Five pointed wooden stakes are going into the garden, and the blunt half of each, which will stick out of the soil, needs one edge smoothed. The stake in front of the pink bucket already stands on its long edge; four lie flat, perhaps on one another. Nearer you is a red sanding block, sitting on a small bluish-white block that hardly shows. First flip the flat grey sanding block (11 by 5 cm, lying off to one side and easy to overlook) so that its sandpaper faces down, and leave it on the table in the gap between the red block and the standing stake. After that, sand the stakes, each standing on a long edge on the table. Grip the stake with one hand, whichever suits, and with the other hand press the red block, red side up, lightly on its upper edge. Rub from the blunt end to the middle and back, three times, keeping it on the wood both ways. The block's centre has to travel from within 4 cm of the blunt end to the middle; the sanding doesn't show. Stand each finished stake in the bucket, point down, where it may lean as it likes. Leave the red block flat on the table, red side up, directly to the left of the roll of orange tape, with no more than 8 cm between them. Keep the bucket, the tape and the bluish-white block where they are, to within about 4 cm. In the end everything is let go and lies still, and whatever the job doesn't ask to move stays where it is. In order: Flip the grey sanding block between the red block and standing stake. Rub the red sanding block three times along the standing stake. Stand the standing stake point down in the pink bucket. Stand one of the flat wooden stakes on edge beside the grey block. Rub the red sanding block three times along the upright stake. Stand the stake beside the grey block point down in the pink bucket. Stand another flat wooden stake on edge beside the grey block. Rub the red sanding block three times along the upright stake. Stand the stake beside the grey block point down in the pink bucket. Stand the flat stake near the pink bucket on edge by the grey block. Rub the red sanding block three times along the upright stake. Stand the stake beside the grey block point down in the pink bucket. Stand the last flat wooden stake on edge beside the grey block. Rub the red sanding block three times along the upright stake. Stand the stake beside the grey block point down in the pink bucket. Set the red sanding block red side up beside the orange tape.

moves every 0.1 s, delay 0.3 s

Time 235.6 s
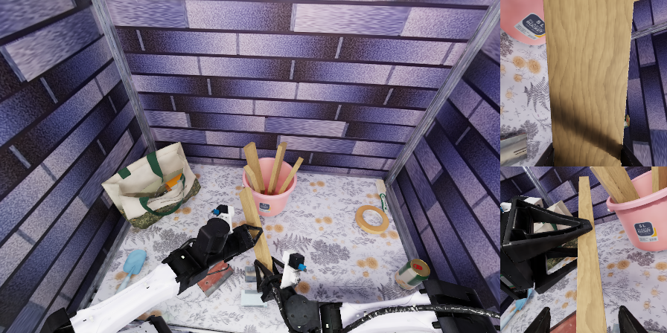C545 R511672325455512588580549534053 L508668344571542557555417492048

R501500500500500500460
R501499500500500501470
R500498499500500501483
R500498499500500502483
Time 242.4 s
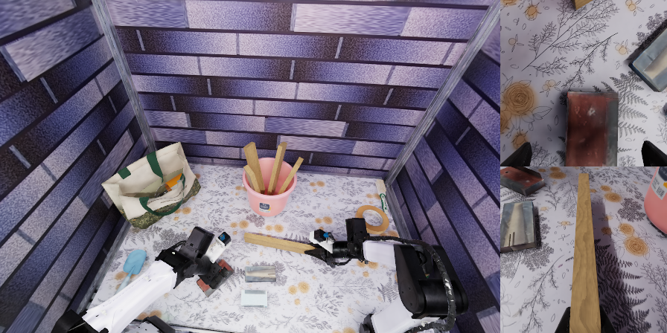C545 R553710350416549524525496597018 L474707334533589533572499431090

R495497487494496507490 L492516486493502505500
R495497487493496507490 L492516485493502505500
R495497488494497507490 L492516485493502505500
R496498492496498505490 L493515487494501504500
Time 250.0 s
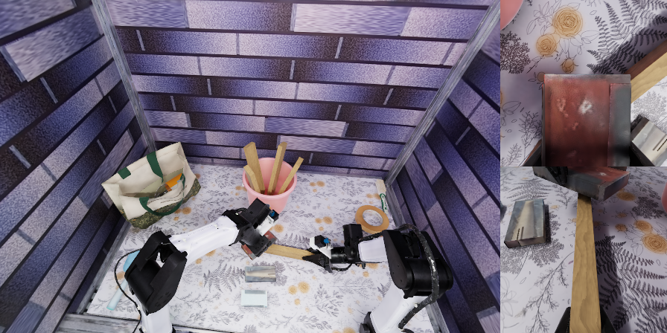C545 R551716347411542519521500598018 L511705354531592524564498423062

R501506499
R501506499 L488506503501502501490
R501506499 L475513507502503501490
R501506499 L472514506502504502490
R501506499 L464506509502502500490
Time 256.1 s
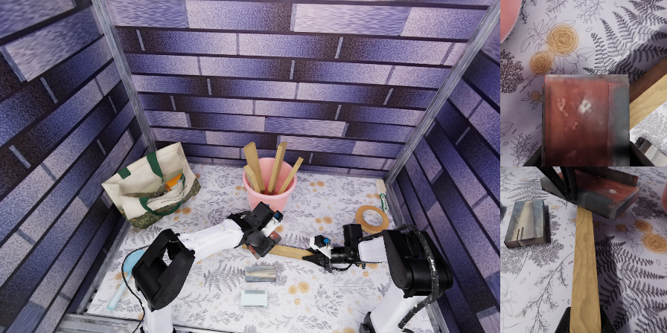C545 R551716348411541519521500598018 L514708357534590528563500423062

R501506499499500497490 L475505494496498503490
R501506499499501497490 L504505488495498501490
R501506499499501497490 L518505485495498501490
R501506499 L530506483495499501490
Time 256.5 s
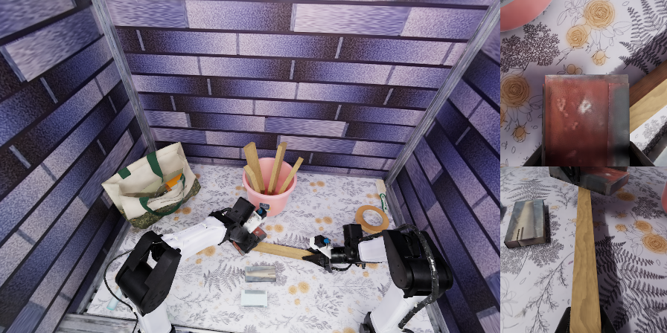C545 R551716348411541519521500598018 L501708360534590528565499424062

R501506499499500497490 L537506484495500500490
R501506499499500497490 L540506484495500501490
R501506499499500497490 L540506484495500501490
R501506499499500497490 L540507485495499502490
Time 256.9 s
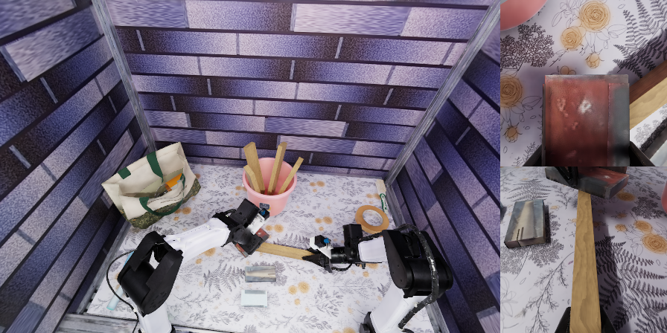C545 R551716348411541519521500598018 L506708358533590529566500425062

R501506499499500497490 L540507485495499502490
R501506499499500497490 L540507486495499501490
R501506499499500497490 L538508486495499502490
R501506498499500497490 L537507487496500502490
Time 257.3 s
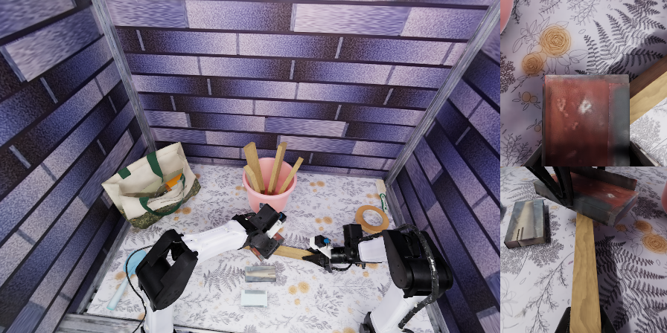C545 R551716348411541519521500598018 L521708354533590528565499424062

R501506499499500497490 L537506487497502502490
R501506499499500497490 L509507492497503503490
R501506499499500497490 L480507497497503505490
R501506498499500497490 L466507500497503505490
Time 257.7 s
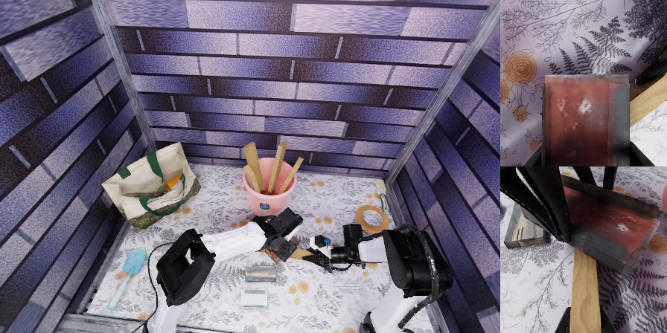C545 R551716348411541519521500598018 L534708352533590528565500424062

R501506499499500497490 L453508501497502506490
R501506499499500497490 L444507504497501507490
R501506499499500497490 L452507503497500507490
R501506499499500497490 L451507502497501507490
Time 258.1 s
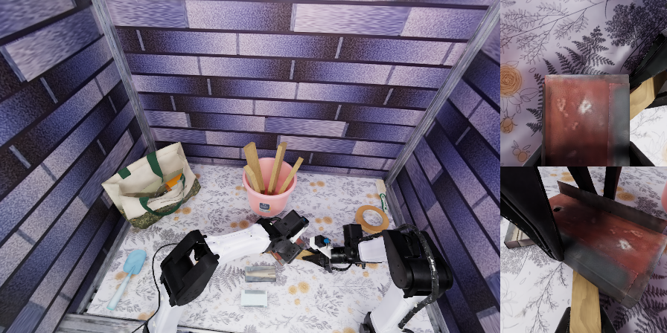C545 R551716348411541519521500598018 L536708351536589527562499422062

R501506499499500497490 L450507501497502506490
R501506499499500497490 L442507501496501506490
R501506499499500497490 L437507503496500507490
R501506499499500497490 L439506501496501506490
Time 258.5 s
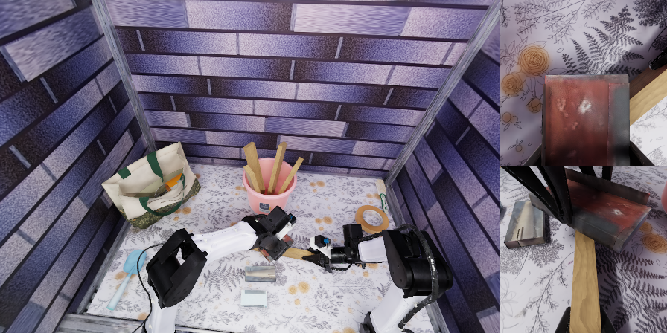C545 R551716348411541519521500598018 L526708353535589528562500422062

R501506499499500497490 L442506499496502506490
R501506499499500497490 L444506497496502505490
R501506499499500497490 L447506497496501505490
R501506499499500497490 L460504490494501505490
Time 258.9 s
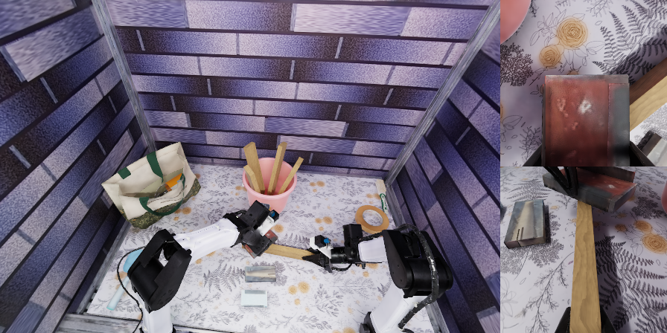C545 R551716348411541519521500598018 L511708358534590528564500423062

R501506499499500497490 L474503484492500505490
R501506499499500497490 L486480487494501504490
R501506499499500497490 L491458491497501503490
R501506499499500497490 L492459493498501502490
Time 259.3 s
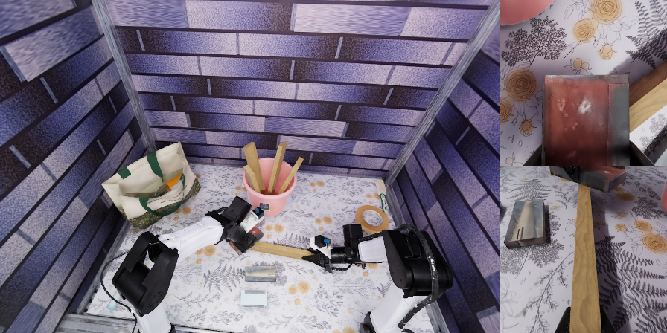C545 R551716348411541519521500598018 L499708360534590528565499424062

R501506498499500497490 L495465497
R501506499499500497490 L494480495
R501506499499500497490 L494490495
R501505499499500497490 L495490498
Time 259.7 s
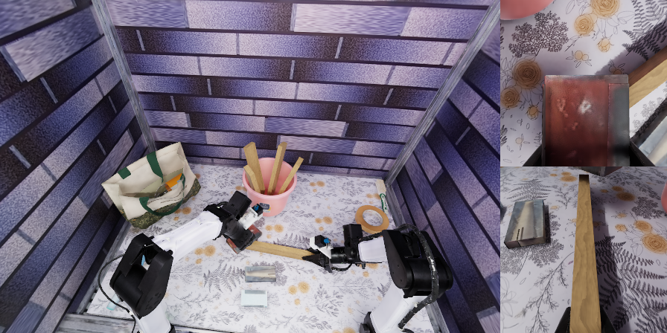C545 R551716348411541519521500598018 L498701359531592525565499424062

R501506499499500497490 L496489499
R501506499499500497490 L497489500
R501506499499500497490 L499489502
R501506499499500497490 L501492502
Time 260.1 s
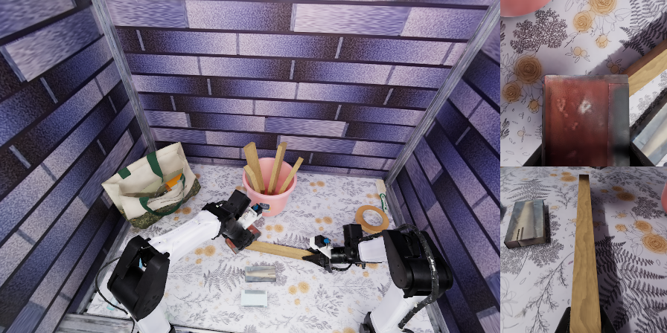C545 R551716348411541519521500598018 L497701357529593523565498424062

R501506499499500497490 L502496502
R501506498499500497490
R501506499499500497490
R501506499499500497490
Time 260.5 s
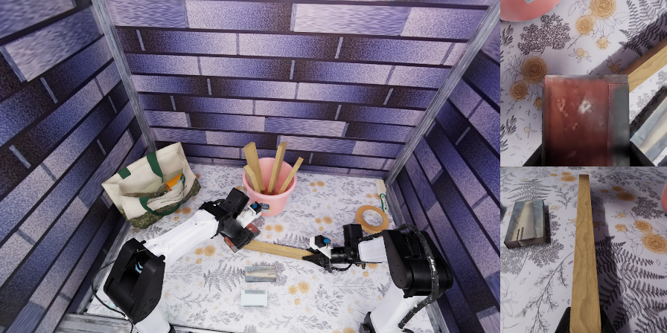C545 R551716348411541519521500598018 L496698358530592525564499423062

R501505498 L499501499500497499490
R501504498 L497501498500493499490
R501502498498500498508 L493501494500487499490
R501500497 L489503490500482500490
R501497497498500499521 L484507482500477501490
R502493497498500499521 L481508479500473501490
R501485499500500501529 L480509475500471501490
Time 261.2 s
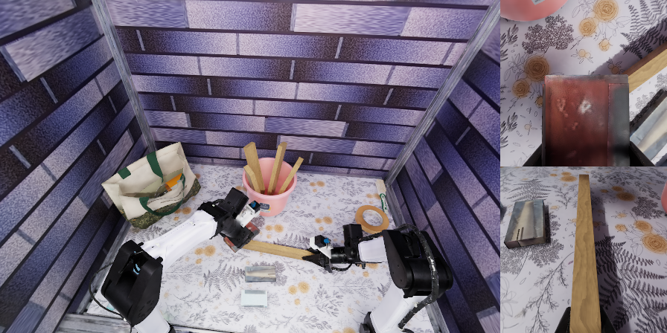C545 R551716348411541519521501598018 L495696357530592526569499427062

R499475505504499503518 L478508476500469501490
R495471510506500500510 L477509476500468501490
R493470514506500498500 L476510475500467501490
R487472518505501493500 L475512474499467502490
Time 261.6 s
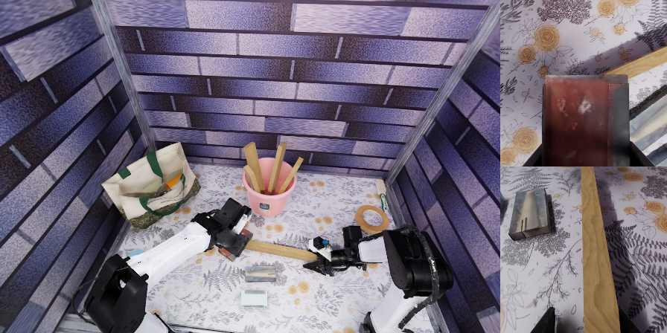C545 R552719344413547516523509597050 L490697350523592532583498444062

R481474519504501489500 L475513474499467502490
R473478518502501485500 L476516476500467502490
R470480519502502482500 L476520478500467502490
R467482518501502480505 L478524481500467502490
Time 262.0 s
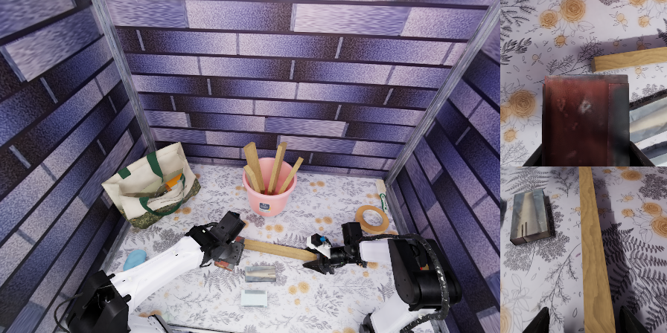C545 R551715345418554516524509597055 L485697342515591538595497469062

R466482518501502479505 L479527484501468502490
R464483518501502479505 L482531487501471503490
R464486517501502479500 L484534489501474503490
R464492514499502478500 L488536493502479503490
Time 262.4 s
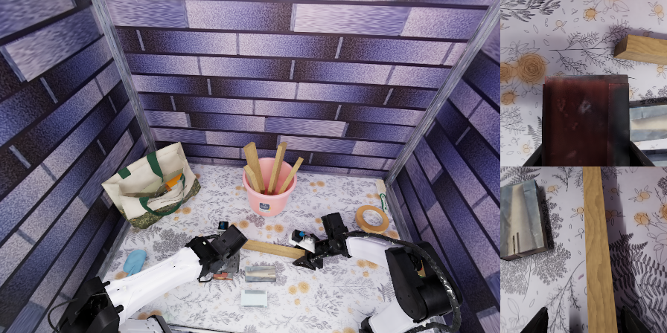C545 R541714347432572511524508597058 L481701336506592539600495496062

R464494513498501478500 L489538494502483504490
R463496513498501479500 L490535496502489505490
R462498512498501480500 L490532497501493505490
R462500509498501481500 L490525498501495505490
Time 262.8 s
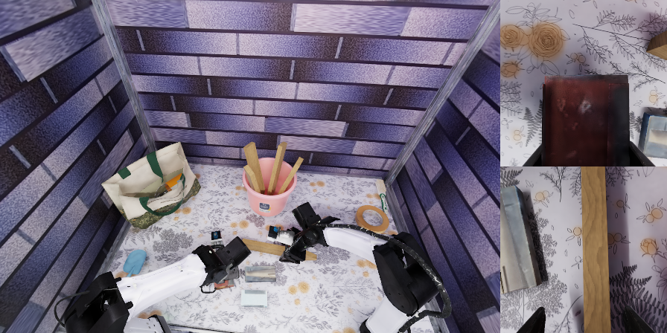C545 R530713350453588507523504597061 L478709332498592539598495518062

R461501509498500483500 L489521497501497506490
R464499508499500487500 L489516497501498506490
R466497508500500491500 L488514496501498507490
R472494507500500496500 L487512496500498507490
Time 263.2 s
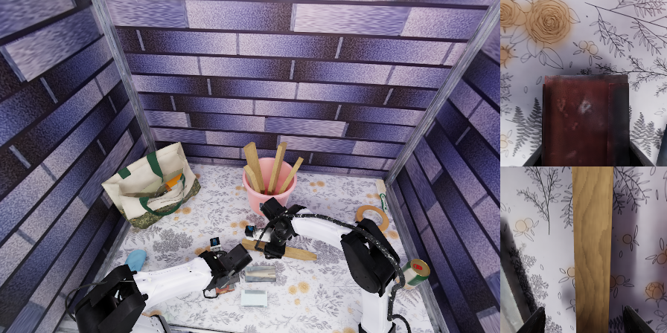C545 R518717354477597503523503597061 L478717331495592538597495524062

R472491508501499501500 L487512496500498508490
R479489506501499504500 L487511495500499508490
R482488504502499505500 L487511495500499508490
R484488503502499506500 L486510495500499507490
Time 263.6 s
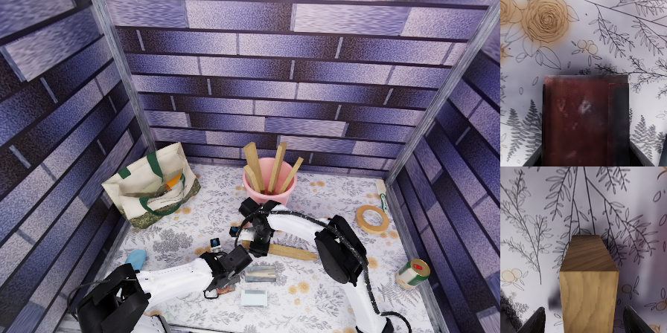C545 R509720356491600501522501598061 L478718332496592538597494524062

R483488503502499507500 L488508496499498506490
R482488504502498508500 L490502496499499505514
R482488504502498508500 L491499495498499505500
R483489504501498508500 L491490493497500504525
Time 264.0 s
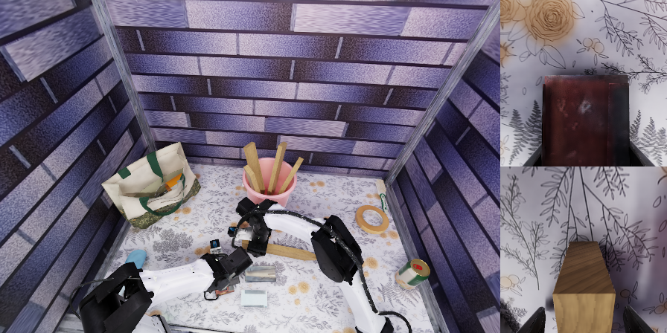C545 R509720357494600501523501597061 L477719331493592539597497524062

R486491503501499507500 L493482494497500503514
R491494501500499505500 L497482496498500502507
R495497500 L501478500
R498497500 L501479499
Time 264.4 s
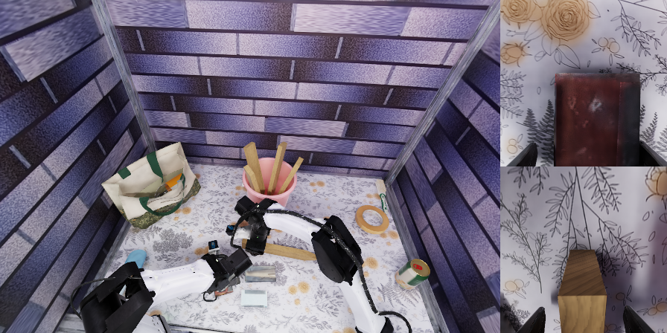C545 R506718358490600502522500598061 L474719330488592538597502525084

R499497500 L501479499500500499500
R500497501 L501480499
R500497501 L502483500
R500498501 L503484501501501498500
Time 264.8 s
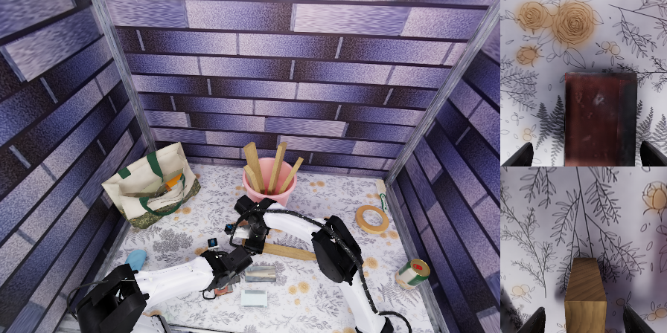C545 R505718357488599501522502598061 L474715330486592537597504526087

L505484502501501497500
L505484503502501497500
L505485503502501497500
L504487502501501497500
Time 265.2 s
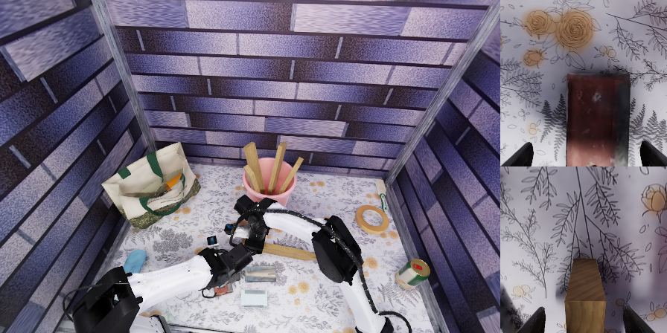C545 R505717357487599501522501598061 L474712330487592537597503526087

L503490501
L503491501
L504491501
L504491501
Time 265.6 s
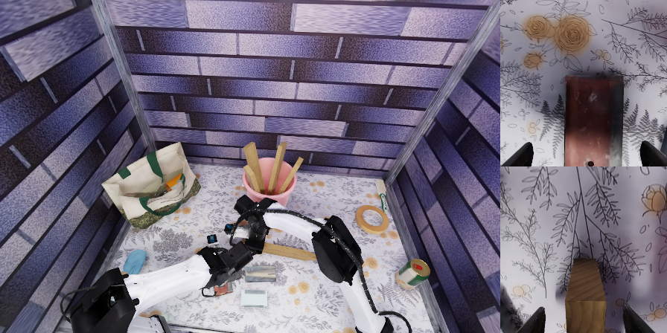C545 R505717357487599501521501598061 L474710331488592538597502526087

L503492501
L502496500
hold
L501501498
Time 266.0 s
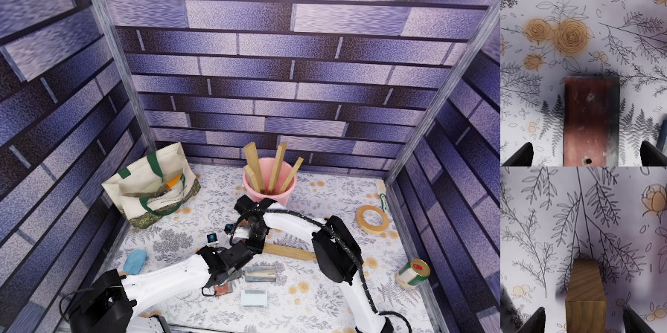C545 R505717357487599501521501598061 L475708331489591539597500526087

L501501499
hold
hold
hold
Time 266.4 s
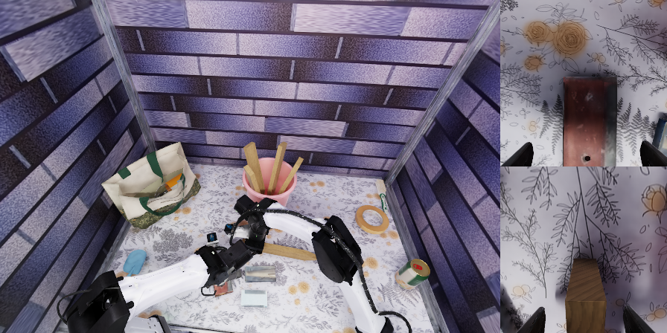C545 R505717357487599501521501598061 L475707331490591539597500525087

hold
L500500500
L499499500
R500499500501500500460 L497498500500501501500
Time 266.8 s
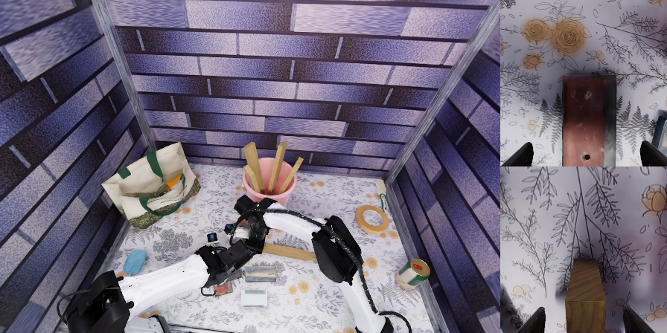C545 R505717357487599501521501598061 L475708331490592539597500525087

R500498500501500500460 L495497500
R501495500501501500460 L493496500499501500500
R502492499501502501477 L491495500
R503482497502503502483 L489495500498501500500
R505472495502505504483 L489495499
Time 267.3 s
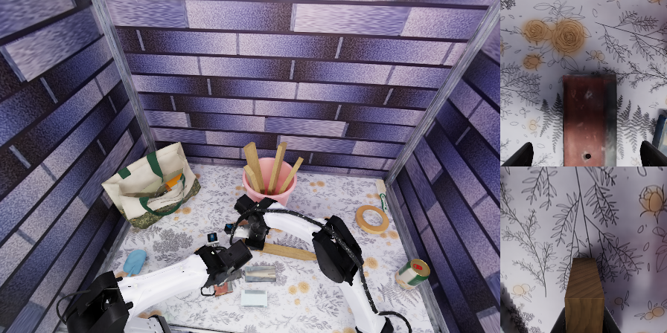C545 R505717358487599502521501598020 L475707331490592539597500524087

R508463495503507506483 L489496499
R509460496504508507490 L490496499
R509466497503508506490 L492497500499502501500
R509469500503508507490 L492497500
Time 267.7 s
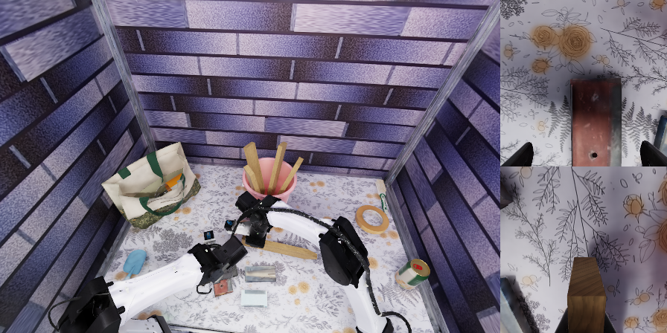C545 R504710358483598506523498597018 L472705331491592538597499523087

R510470504503509507490 L492497500
R512469506503510508490 L492497499
R511465512505510510490 L492497499498501500500
R510464513506510511490 L492498499
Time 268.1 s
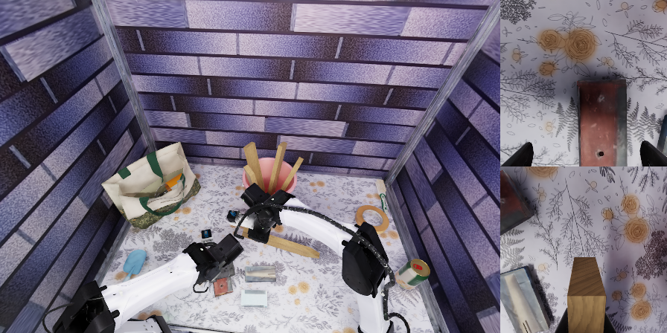C545 R505695357475596514528493596018 L470704331492592538598500522087

R509464516506510512490 L492498500
R505478512503508509490 L495498500
R504478513503508510490 L495497500
R503474515504508511490 L494497500
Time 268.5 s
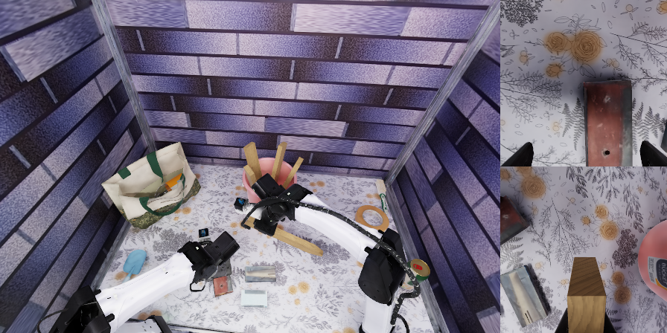C545 R509681360467591524537489592018 L468703332492593537598500521087

R504464518507510513490 L493496501
R502470516506508512490 L495497501
R501466517507508513490 L495497501499501500500
R501463520507508513490 L495497501
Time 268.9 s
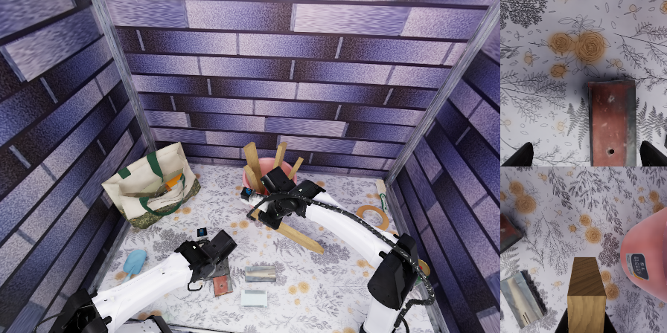C545 R512673363462587531544487589018 L467702332492593536598501521087

R502458523508509515490 L494495501
R500464519507507513490 L496496501
R500461518508507514490 L496496501
R501458519508508514490 L495496501
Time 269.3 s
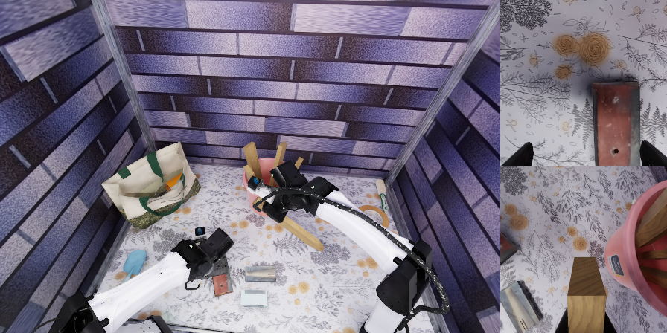C545 R515664367457581540552486584018 L465701332492593535598501520087

R502452522510509516490 L493495501499501500500
R501461519508507514490 L495496501
R501459519509508514490 L496496501
R502456521509508515490 L496497501
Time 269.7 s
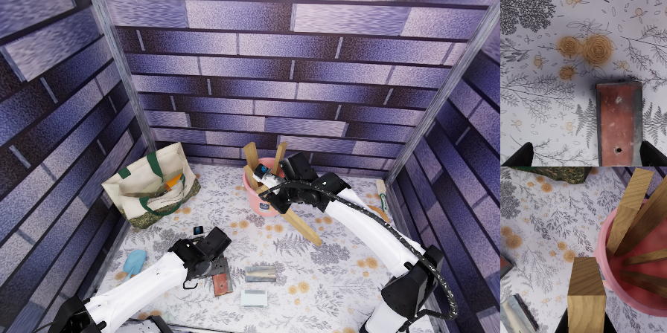C545 R517654371453574548559486579018 L464700332492593535598501520087

R503450524511509516490 L494496502
R502459520509508514490 L495496502
R503457520510508514490 L496496501
R504454521510509515490 L496496501500501499500
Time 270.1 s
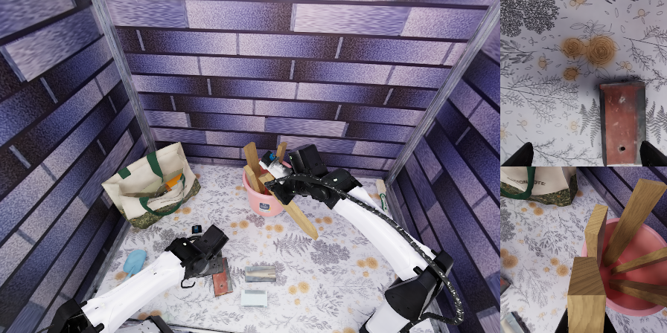C545 R519644374450566556566486574018 L462700332492594534598502519087

R507448525512510516490 L494495502
R505457521510508513490 L496496502
R504457521510508513490 L496496502
R505455522511509514490 L496497501
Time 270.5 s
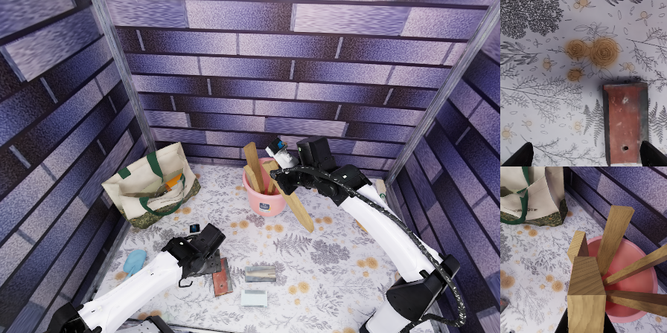C545 R520634378448557564572488569018 L461699332492594534598501518087

R507451525512510515490 L494496502500501499500
R508449528513511516490 L494496502
R507450530513511516490 L494496502
R505451532512511516490 L495496502499501499500
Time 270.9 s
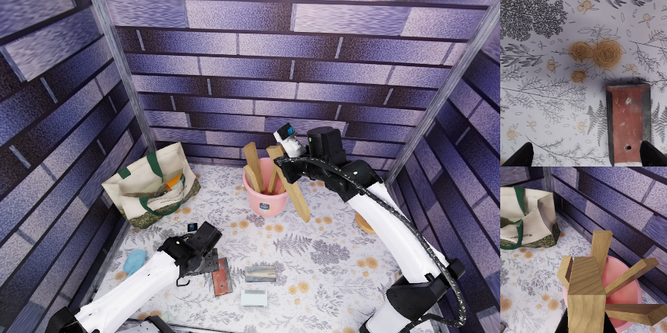C545 R523622381447546572577490563018 L459698333493594534598501518087

R502468528509508512490 L497497502
R499471532511507513490 L495497502
R497470535513508514490 L494498502500502499500
R496473534513507513490 L494498501
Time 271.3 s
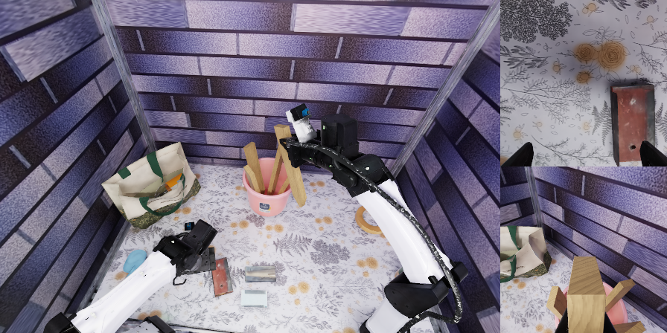C545 R526606385449530581583493555018 L457697333493594533598501518087

R491473538517506515490 L494497501
R488472540521506517490 L493498501499502500500
R483478542524504517490 L491498502
R479487543524503515490 L490497502
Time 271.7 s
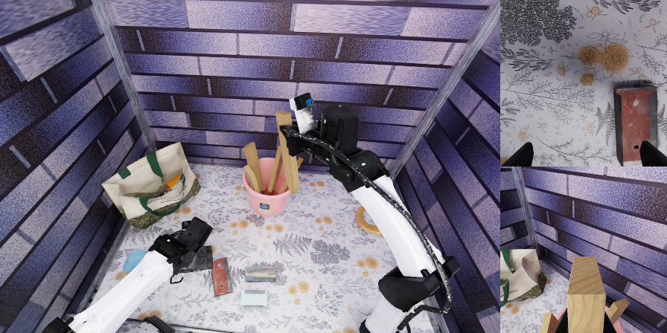C545 R525600391451518585586496551018 L455696333494594533599500517087

R480499537519502511490 L491496502499502499500
R483502531515502509490 L492495502
R490501521510502507490 L492495503500503499500
R494500514507502505490 L492495502500503499500
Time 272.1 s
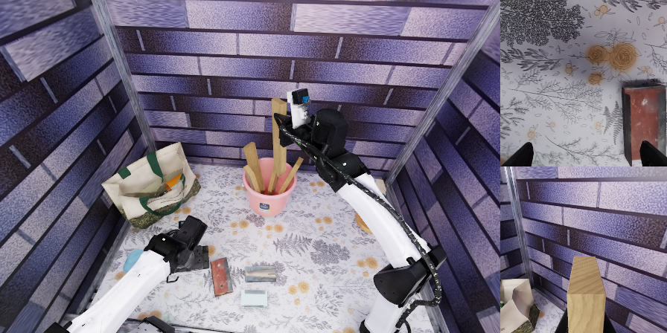C545 R521597401452498588588496548018 L452696333493595531599502516087

R496499510505501504490 L492495502
R496502510504501503490 L492495503
R496504510503501502490 L492495503500503499500
R495505510502501502490 L491495503500503499500
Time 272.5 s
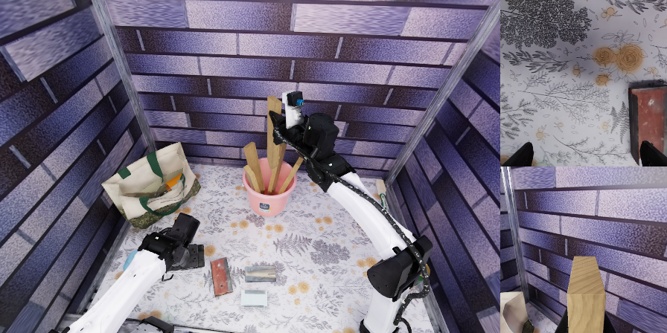C545 R519598405453490588588497547018 L449694334494595530599501515087

R496505510503501502490 L492495503500503499500
R496503509503501503490 L492496503500503499500
R497504506505501503490 L492496503500503498500
R499505502506501504490 L492496503
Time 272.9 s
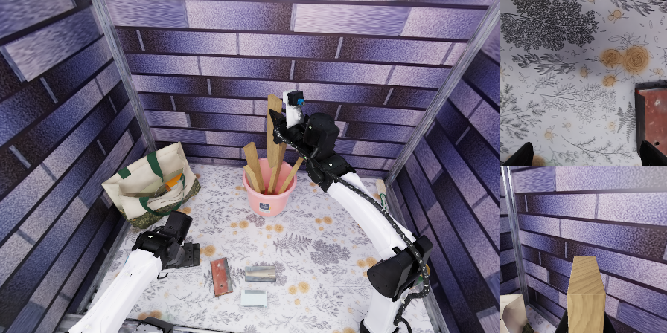C545 R519597405454489588589497546018 L445693334495596529599501514087

R502509496508500505490 L492497504
R506508489510500506490 L492498504500503499500
R510506480513500507490 L492498504
R513499474516500509490 L492498504
